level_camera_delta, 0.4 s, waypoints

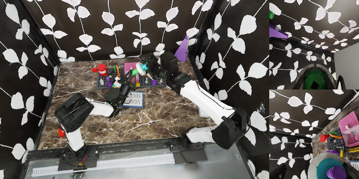R 48 554 535, -56 32 76, 45 89 -4, 90. L -20 622 520, 41 -26 87, -52 -85 -1, 28. Camera 880, -1 84 55, 100 1 0

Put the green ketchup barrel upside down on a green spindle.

R501523495484494495500 L499498500501499500472
